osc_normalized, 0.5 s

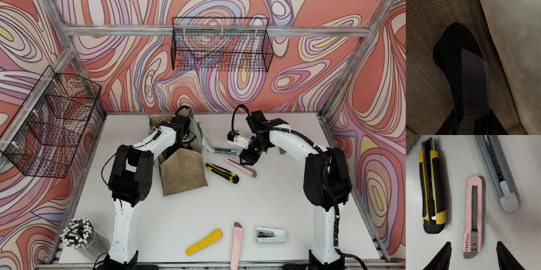R 419 -119 76, 14 25 -96, 86 -52 -2, 55. L 418 138 39, 7 -16 -99, -15 -98 15, 32. Camera -117 60 888, 63 0 -77, 0 -100 0

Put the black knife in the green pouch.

[0.000, 0.000, 0.000, 0.000, 0.000, 0.000, -0.21, -0.001, -0.002, -0.001, -0.001, -0.002, -0.001, 1.00]
